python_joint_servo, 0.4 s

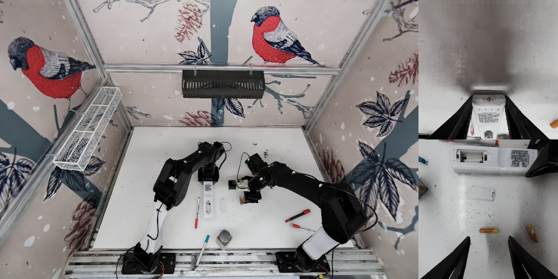R joints 30 96 62 -45 -19 -59, 256 -89 62, -2 38 -93, 100 2 -1, 60. L joints -32 130 104 -67 4 -33, 344 72 15, -11 1 -99, 1 -100 -1, 49. Camera -99 85 884, 64 -2 -76, -1 -100 2
right.servo_j([0.531, 1.676, 1.088, -0.779, -0.329, -1.022])
right.gripper.move(0.060)
left.servo_j([-0.557, 2.274, 1.807, -1.177, 0.065, -0.577])
left.gripper.move(0.049)

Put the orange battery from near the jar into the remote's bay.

right.servo_j([0.535, 1.726, 1.034, -0.681, -0.323, -1.016])
left.servo_j([-0.559, 2.276, 1.796, -1.139, 0.074, -0.569])
left.gripper.move(0.006)
